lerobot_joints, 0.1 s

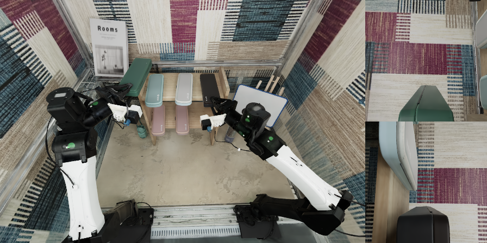R joints 38 70 79 -10 4 -91, 335 -72 465, 83 55 -3, 2 2 100, 26. L joints 9 69 107 -36 49 89, 294 222 571, 77 -64 0, 0 -1 -100, 26. Camera -106 58 904, 62 -1 -79, -3 -100 -1
{"right_j1.pos": 38.4, "right_j2.pos": 69.6, "right_j3.pos": 79.5, "right_j4.pos": -10.4, "right_j5.pos": 3.6, "right_j6.pos": -91.3, "right_grip.pos": 28, "left_j1.pos": 9.4, "left_j2.pos": 69.1, "left_j3.pos": 107.2, "left_j4.pos": -36.5, "left_j5.pos": 48.6, "left_j6.pos": 89.2, "left_grip.pos": 28}

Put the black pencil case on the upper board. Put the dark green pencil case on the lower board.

{"right_j1.pos": 35.1, "right_j2.pos": 72.1, "right_j3.pos": 76.5, "right_j4.pos": -4.4, "right_j5.pos": 0.3, "right_j6.pos": -90.8, "right_grip.pos": 0, "left_j1.pos": 9.5, "left_j2.pos": 68.7, "left_j3.pos": 106.9, "left_j4.pos": -37.7, "left_j5.pos": 49.1, "left_j6.pos": 89.5, "left_grip.pos": 0}
